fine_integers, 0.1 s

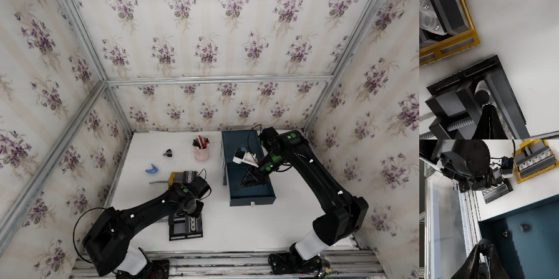R 225 -103 268, -20 66 -73, 84 -26 -47, 11. L 210 110 71, 19 -4 -98, -38 -93 -4, 0. Camera -114 34 904, 66 -2 -75, -5 -100 -2
22458,-10319,26849,-20347,-12678,-2523,1051,20959,10951,7077,-30661,6039,-3059,0

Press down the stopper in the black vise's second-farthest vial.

20021,-6464,28154,-19063,-6775,-765,0,20067,11631,5504,-30497,6045,-2097,0
